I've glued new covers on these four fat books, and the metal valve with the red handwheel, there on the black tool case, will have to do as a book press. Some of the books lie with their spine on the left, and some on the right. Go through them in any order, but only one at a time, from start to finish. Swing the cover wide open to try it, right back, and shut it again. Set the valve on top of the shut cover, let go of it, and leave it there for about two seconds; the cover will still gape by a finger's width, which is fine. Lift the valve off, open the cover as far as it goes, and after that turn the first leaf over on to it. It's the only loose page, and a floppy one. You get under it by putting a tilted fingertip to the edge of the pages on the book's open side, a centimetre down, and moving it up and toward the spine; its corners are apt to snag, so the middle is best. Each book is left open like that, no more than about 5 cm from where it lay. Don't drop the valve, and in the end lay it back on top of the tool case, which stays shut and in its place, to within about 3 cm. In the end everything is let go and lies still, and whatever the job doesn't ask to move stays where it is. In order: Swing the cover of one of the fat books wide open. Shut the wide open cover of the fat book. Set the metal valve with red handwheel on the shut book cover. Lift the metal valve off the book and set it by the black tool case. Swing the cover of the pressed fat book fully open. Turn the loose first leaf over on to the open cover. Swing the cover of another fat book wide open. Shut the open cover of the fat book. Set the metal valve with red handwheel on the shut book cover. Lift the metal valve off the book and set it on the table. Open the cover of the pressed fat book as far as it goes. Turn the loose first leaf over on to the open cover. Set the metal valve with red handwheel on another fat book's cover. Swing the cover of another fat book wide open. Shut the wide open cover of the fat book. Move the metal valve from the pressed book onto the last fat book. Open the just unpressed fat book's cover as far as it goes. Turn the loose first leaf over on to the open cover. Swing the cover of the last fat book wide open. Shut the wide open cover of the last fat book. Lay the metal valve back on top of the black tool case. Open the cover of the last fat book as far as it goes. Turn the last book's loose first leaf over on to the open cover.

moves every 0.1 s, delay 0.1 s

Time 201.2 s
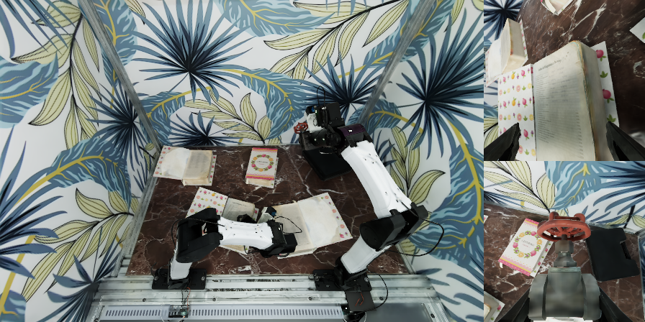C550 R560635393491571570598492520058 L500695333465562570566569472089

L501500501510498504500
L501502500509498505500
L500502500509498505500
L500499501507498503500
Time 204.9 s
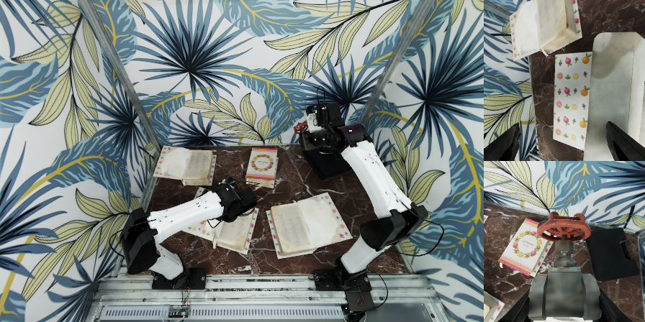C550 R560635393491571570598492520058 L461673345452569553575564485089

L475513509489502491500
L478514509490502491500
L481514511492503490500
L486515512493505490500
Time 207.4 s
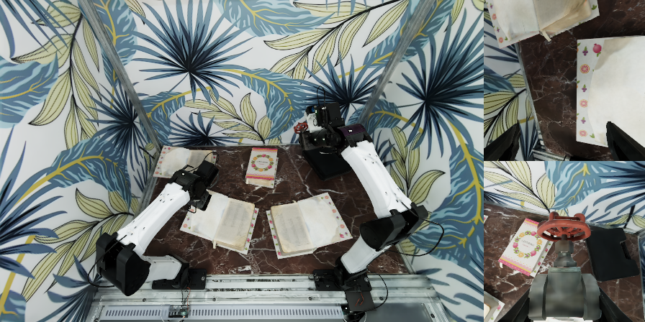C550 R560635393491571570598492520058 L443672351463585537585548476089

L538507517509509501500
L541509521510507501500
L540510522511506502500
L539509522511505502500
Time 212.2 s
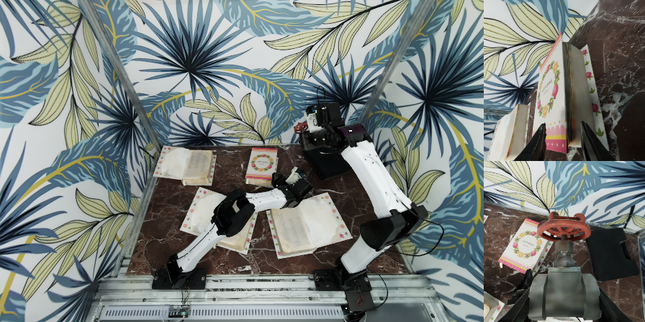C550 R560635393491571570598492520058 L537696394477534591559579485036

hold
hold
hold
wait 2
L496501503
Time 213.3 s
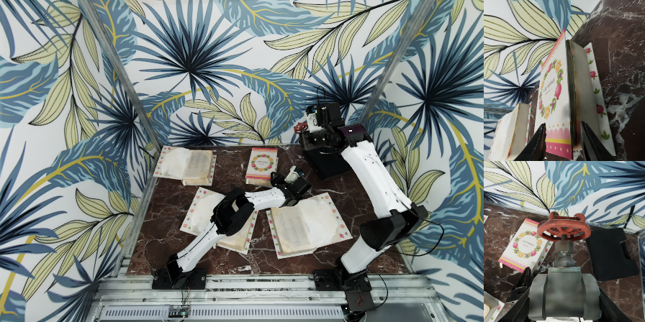C550 R560635393491571570598492520058 L535697396475534590559580486036

L487488509499498500500
L487480508499498499500
L480469506496498491500
L475456506494498482500
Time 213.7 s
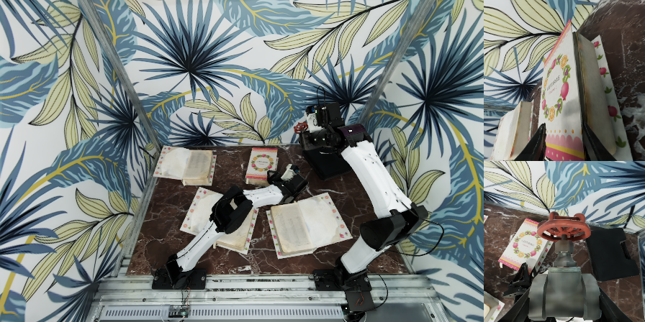C550 R560635393491571570598492520058 L530697398471535589557581486036

L472447505493497475500
L469444506492496472500
L469455505491496472500
L470470502488498474500
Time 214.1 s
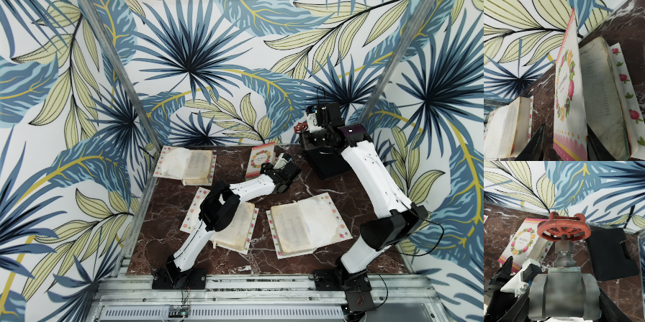C550 R560635393491571570598492520058 L522684401476546586573567485036

L472481499487499476500
L473485498486500477500
L474486498487500478500
L475485498487500479500
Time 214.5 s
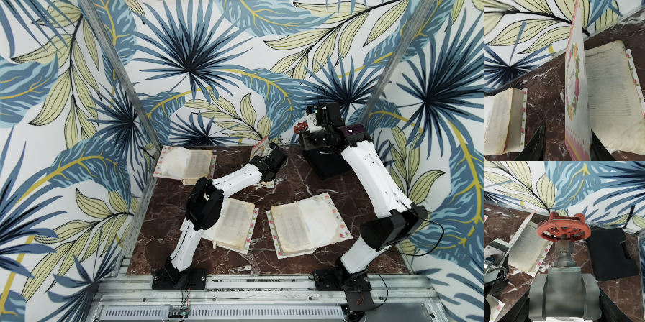C550 R560635393491571570598492520058 L512679403483559579586548483036

L475486498487500480500
L476487497487501480500
L477491497487501481500
L478493496487502482500
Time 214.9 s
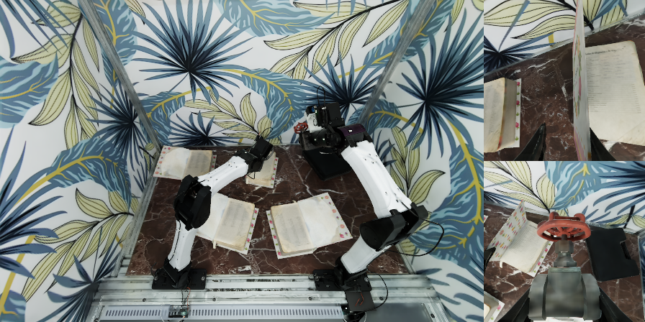C550 R560635393491571570598492520058 L503677405491570571594530482036

L480496495487502482500
L481498494487503482500
L482499494487503483500
L483499495487504483500
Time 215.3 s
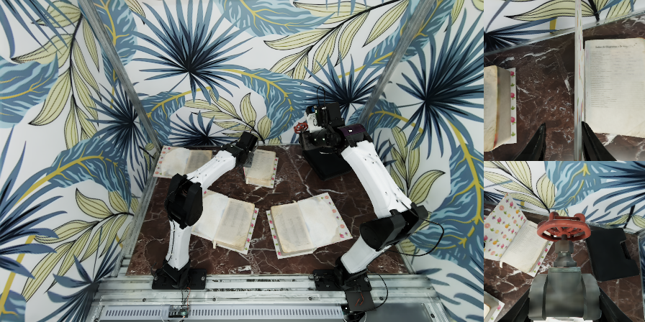C550 R560635393491571570598492520058 L494679407500579562597514482036

L485500494487504483500
L487501494487505483500
L489502494487505483500
L490503495487506483500
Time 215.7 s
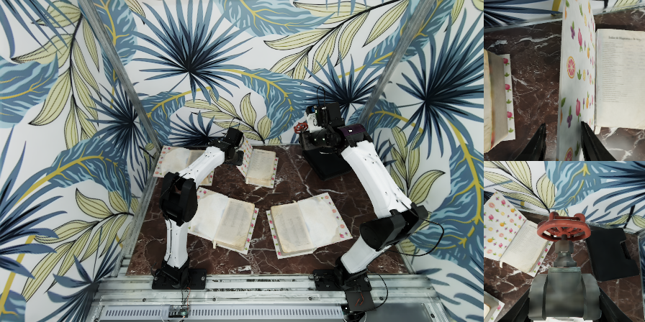C550 R560635393491571570598492520058 L486682407510586551598499483036

L492507496486507483500
L494511497485508483500
L497519497484509483500
L498524495482510484500
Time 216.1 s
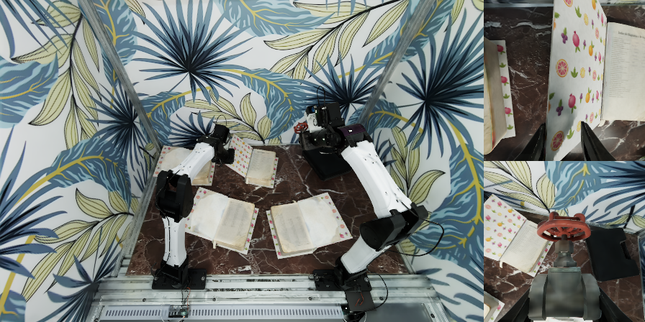C550 R560635393491571570598492520058 L479685408522589540597483485036

L500525494482511484507
L503521493484512484507
L505516492487511485500
L508507491491509489500
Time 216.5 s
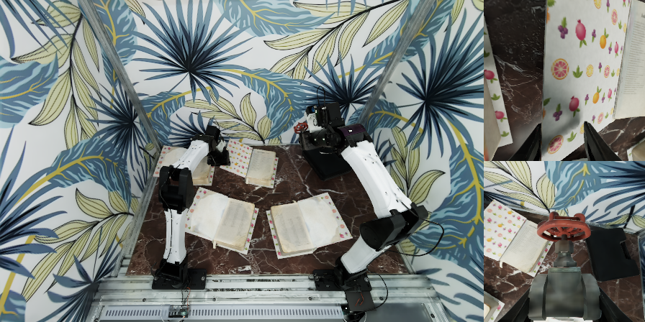C550 R560635393491571570598492520058 L475694409533591523594470485043

L510504491493509490509
L510502492494508490509
L509504493493508490505
L508506494493507491500
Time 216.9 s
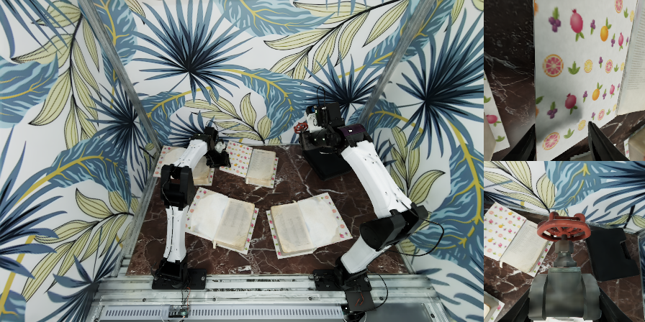C550 R560635393491571570598492520058 L475697409539591516592464484051

L508507494493507491500
L506506493493507491500
L505505493494506491500
L505502494495505492500
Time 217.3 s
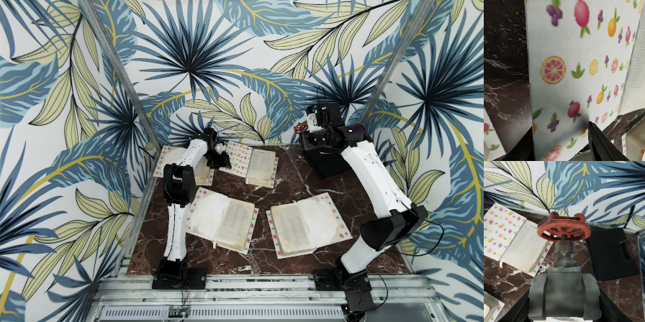C550 R560635393491571570598492520058 L475700409543590509590459484051

L506499493497504493500
L506498494498504495500
L506498494498504495500
L506498494498504495500
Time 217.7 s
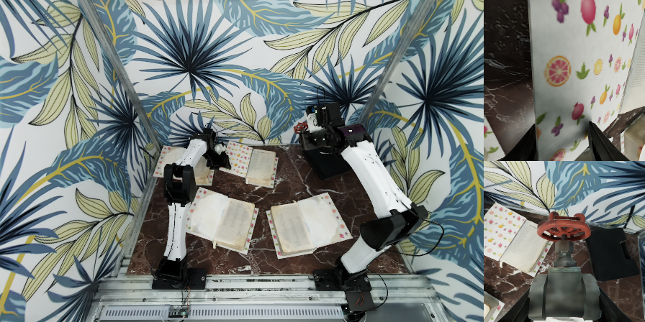C550 R560635393491571570598492520058 L475701408545589507589457484051

L506498495499504495500
L505499497499503496500
L503499498499502497500
hold
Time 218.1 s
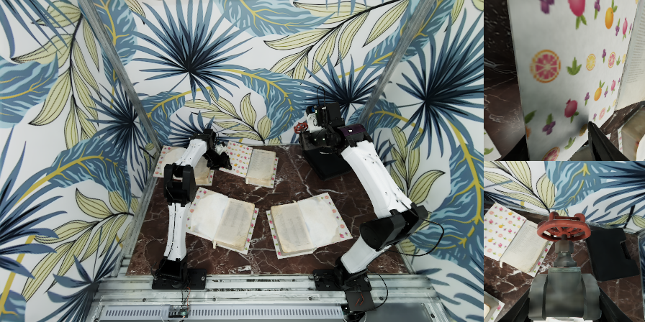C550 R560635393491571570598492520058 L477700407548588505587454482051

hold
hold
hold
hold
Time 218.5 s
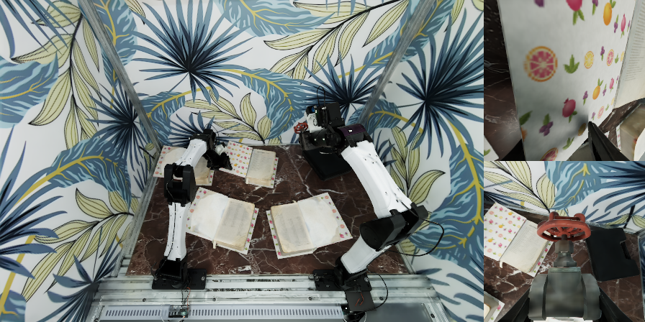C550 R560635393491571570598492520058 L477700407549587504586453481051

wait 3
L501492500506497503500
L503484500511495506500
L505475500516493510500
L507463503521492513500
L511458506524492513500
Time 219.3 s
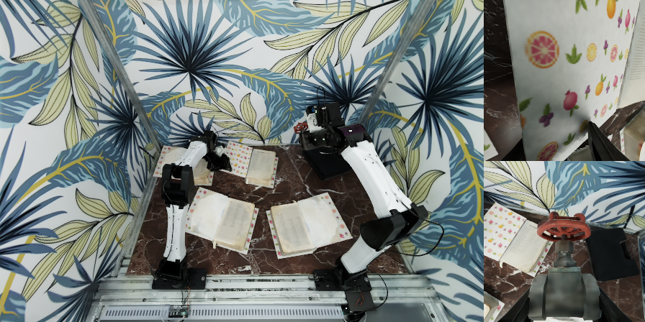C550 R560635393491571570598492520058 L477700405544589509589458482051

L512455508526492513500
L514456507525493512500
L514459507524493512500
L515462506523494512500
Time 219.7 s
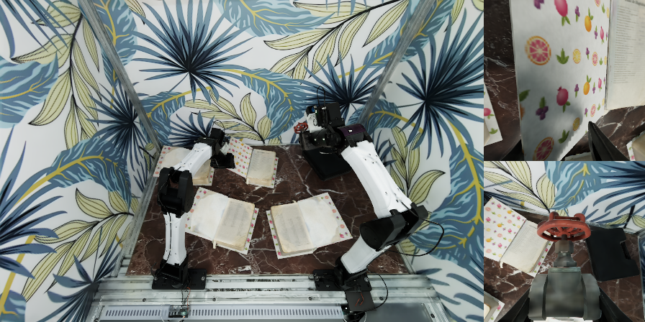C550 R560635393491571570598492520058 L481691405531591528594475478051

L516464505523494512500
L517465504522495512500
L518465503522495512500
L518466502521495511500
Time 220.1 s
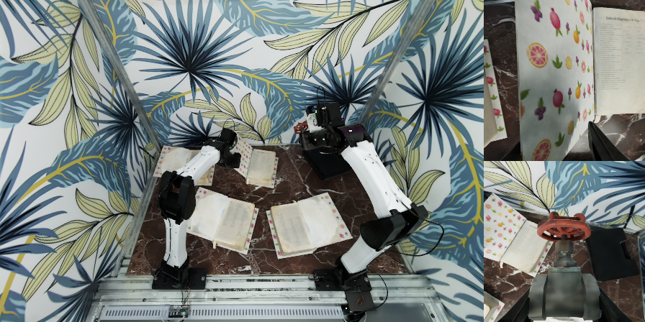C550 R560635393491571570598492520058 L487686404519589542597491476051

L518467501521495511500
L518468501521496511500
L518469500521496512500
L519470500521496512500
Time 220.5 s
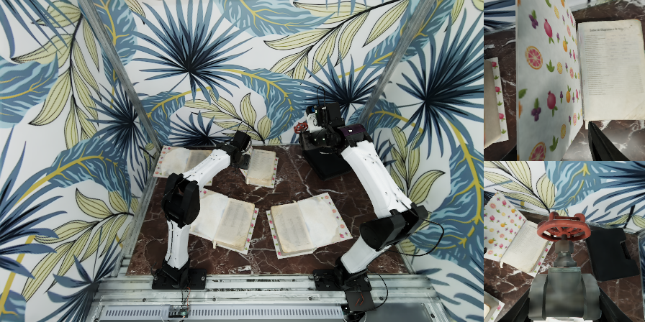C550 R560635393491571570598492520058 L495682403509584554596507474051

L519472500521496512500
L522477501521496513487
L525483502520497513487
L527490503520498515486
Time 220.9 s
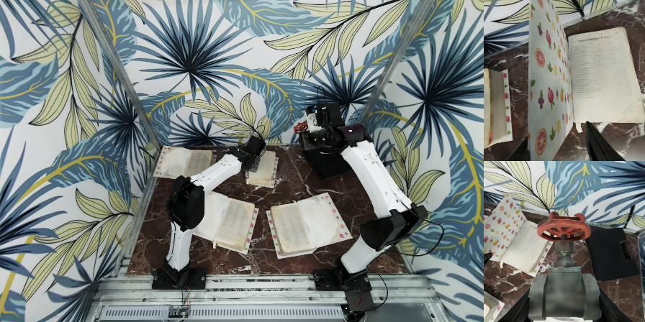C550 R560635393491571570598492520058 L503678401500576565594522474043

L528496503519498516493
L526498503519498517500
L526497503520498517500
L524498504521499519500
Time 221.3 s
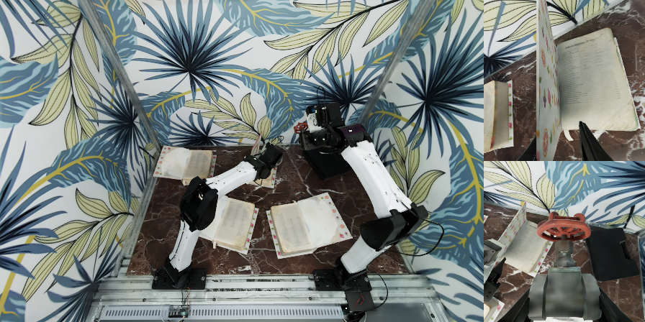C550 R560635393491571570598492520058 L514682399490568573588541474033

L524500503521499520500
L524505503521500521500
L524508502520500522500
L522509502519499520494
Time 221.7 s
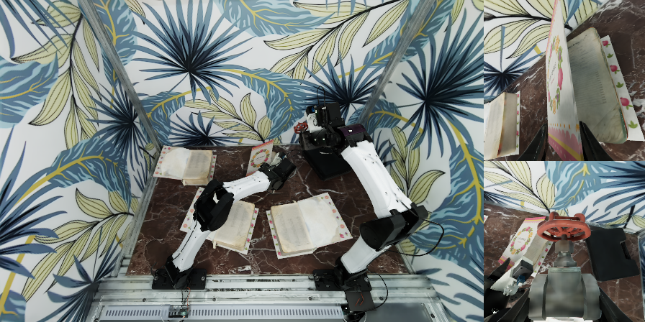C550 R560635393491571570598492520058 L523689398482555581575561475033

L521506502517499517494
L518503501516498512495
L517500501514497509500
L515495500512497505500
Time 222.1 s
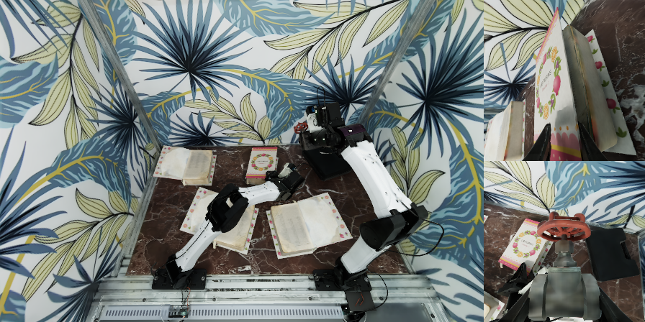C550 R560635393491571570598492520058 L530698398476544587560577478026

L515493499510496501500
L515487496508497498500
L517483494506497496500
L513469493504496490507
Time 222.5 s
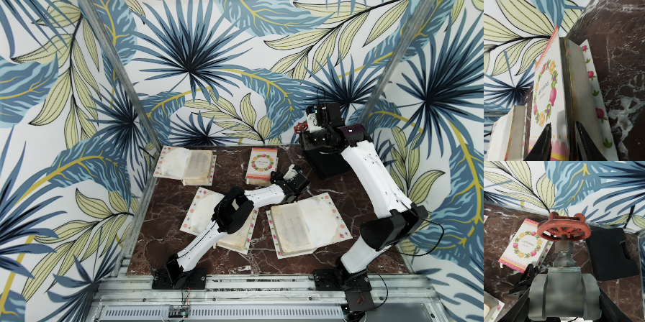C550 R560635393491571570598492520058 L536699399476539589558579481025

L509457493502496484507
L503466494501496486500
L500477494501497491500
L499480495502497493500
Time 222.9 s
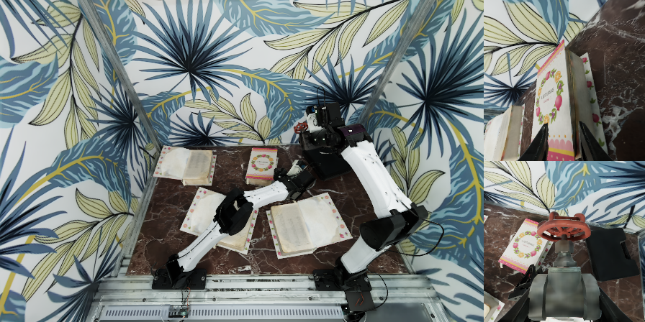C550 R560635393491571570598492520058 L539693398478542588565573482032

L499479497503498494500
L501478498504498494500
L501478498504498494500
L501478498504498495500
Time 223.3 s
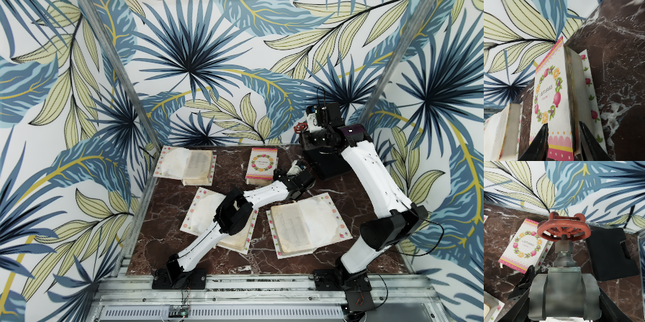C550 R560635393491571570598492520058 L539693397477544587566572481032

L501478499504499496500
L501481499504499497500
L500488500503499498500
L499496501
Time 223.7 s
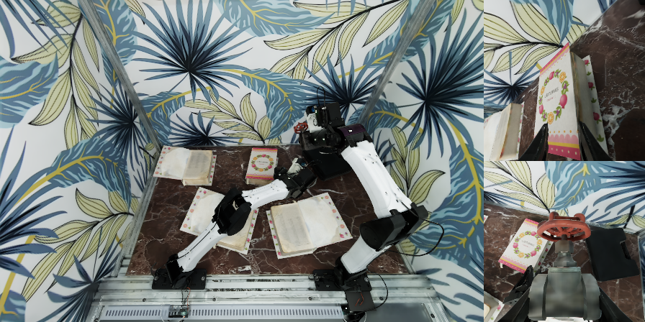C550 R560635393491571570598492520058 L539688397479543588570570483032

L499503501
L499504501
L500505501
L500505501
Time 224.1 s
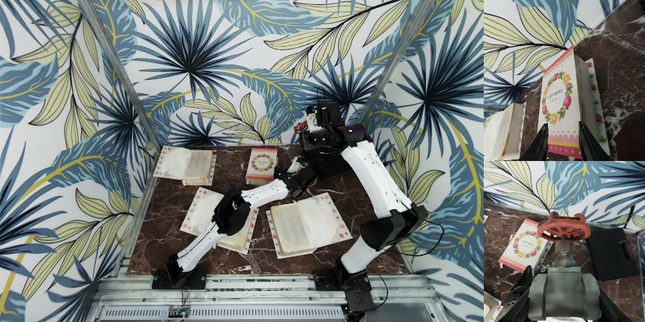C550 R560635393491571570598492520058 L539686397479541589570569485032

L500506500
L500506500
L500506500
L500506500
L499506500
L486501496499498501500
L472496493498496500500
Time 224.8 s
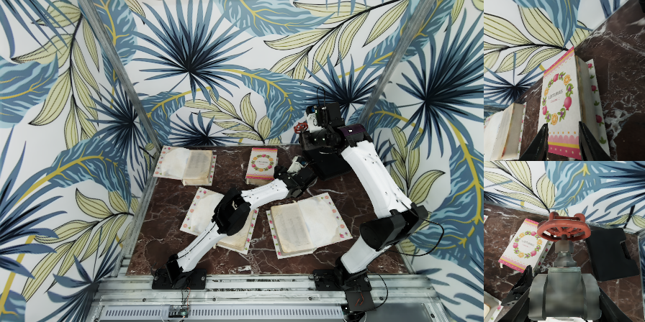C550 R560635393491571570598492520058 L539687397478541589571569485032

L460489490497495500500
L468475493500495496500
L465468495502494494500
L460473495501493494500
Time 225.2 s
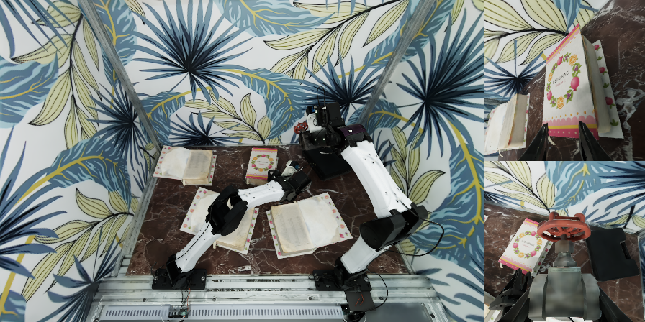C550 R560635393491571570598492520058 L530688393474543586569571485032

L453483491500493497500
L463486495500494497500
L463487494500494497500
L462488494501493497500
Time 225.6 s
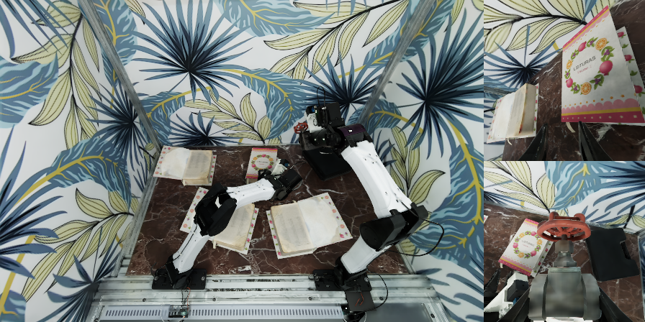C550 R560635393491571570598492520058 L518684390470544585571570489032

L454490491500492498500
L463488494501493497500
R491511505500498499490 L462489494502493497500
R482522510501496499490 L459491492502493498500
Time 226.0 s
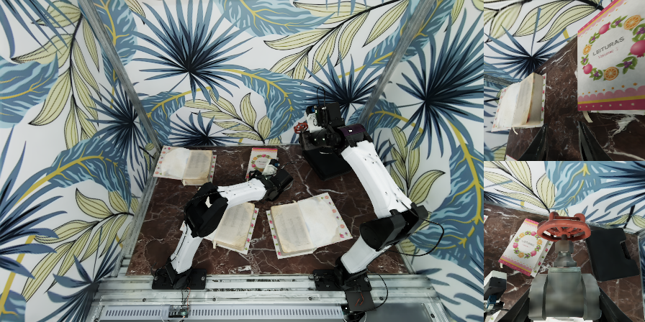C550 R560635393491571570598492520058 L507683388465545582572569493032

R475533515501494499490 L453494490501492499500
R477528514501494500490 L462492494502493499500
R476524517503494500490 L463491494502493498500
R473524522504494501490 L461492492503492499500
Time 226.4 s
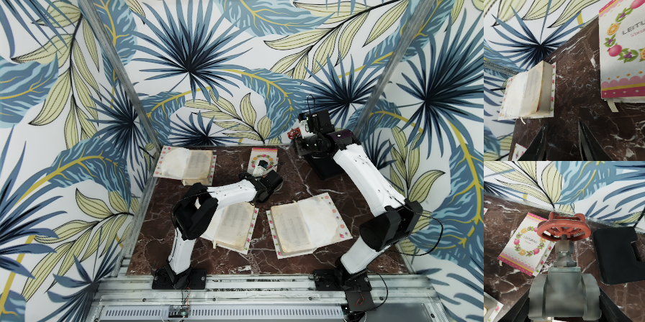C550 R556643394489572568597492524058 L495683385460545580572569497032

R468534524503493500490 L454494490502491500500
R472533520501493499490 L462493493502493500500
R473535519501493499490 L461492492503492500500
R473533519502493500490 L460492490503492500500
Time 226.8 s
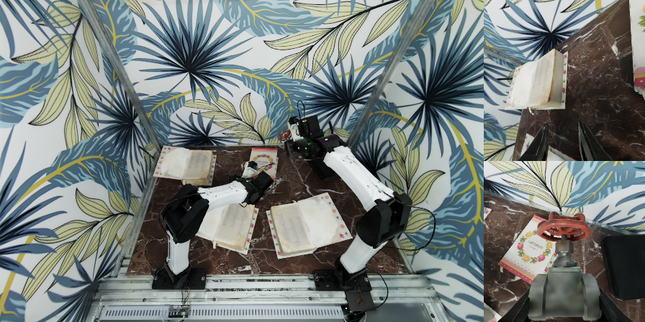C550 R549651399486571569595491529058 L484683382454544577572569503032

R469534521503492500490 L454493488503491501500
R472530518502493500490 L462492490503492501500
R470532518501492500490 L476492494503495500500
R470533518501492501490 L489494497502497500500
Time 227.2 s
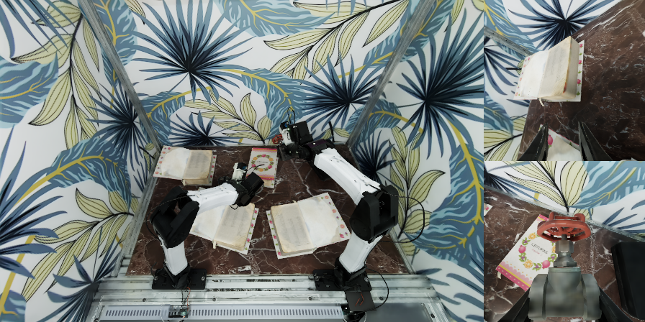C550 R542660404483571569594490534058 L472682379448542574571570510032

R467536519502492501490 L493496497
R472532515501493500490 L493496498
R471534514501492500490 L493496498
R471534515501492500490 L494496498
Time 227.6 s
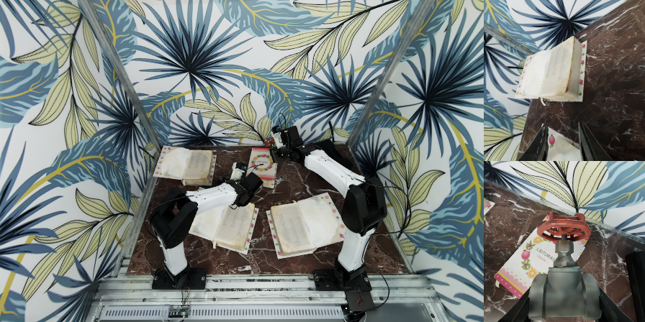C550 R535669408479570568592490538058 L472682379447542574571569512032

R471533516502492501490 L494497498
R470539515501492500490 L495497498
R471540513501492500490 L496499498
R476530510502493501490 L498501498
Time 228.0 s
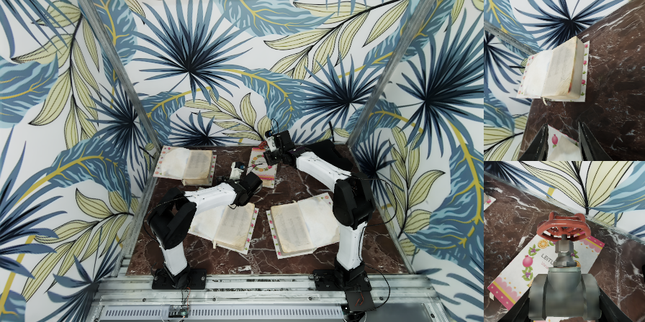C550 R529679412476570567590489543058 L471681379447541574571569513032

R483528506502494501490 L499501499
R489526503502496501490
R492525502501497501490
R493527501500497500490
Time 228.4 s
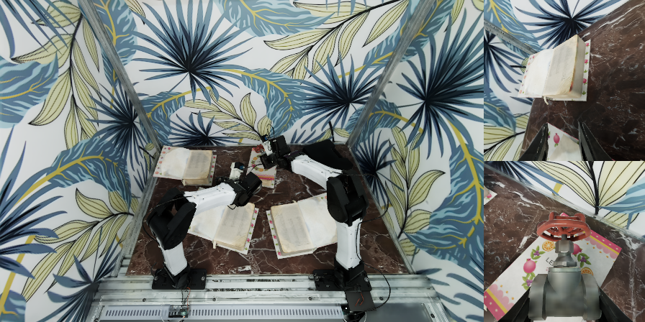C550 R526686414474569567588489546058 L470681379446541574570570512032

R494526500
R495523499
R495520499
R496519500
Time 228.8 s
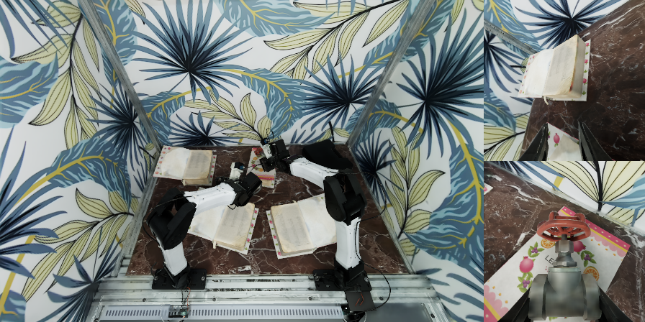C550 R526691414474569567588489546058 L470681379446541574570570512032

R496520500
R497521499
R498521499
R498518499
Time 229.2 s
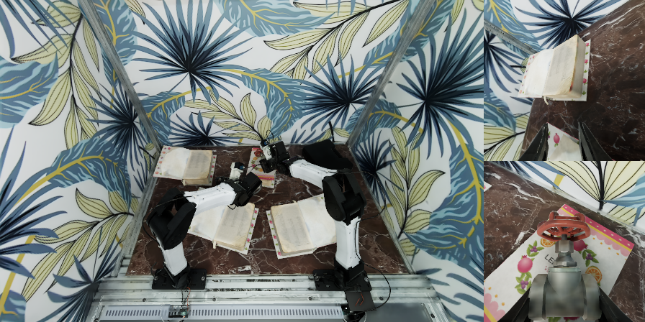C550 R526693414473569567588489546058 L470681379446541574570570512032

R497515500
R497513500
R497512500
R498513499
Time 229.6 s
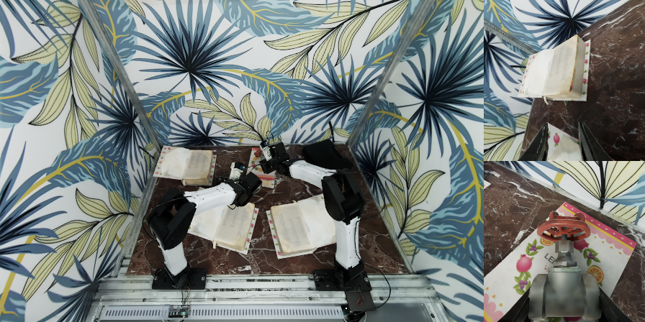C550 R526694414473569568588489546058 L470681379446541574570570512032

R498514499
R499513499
R499509499
R499504498
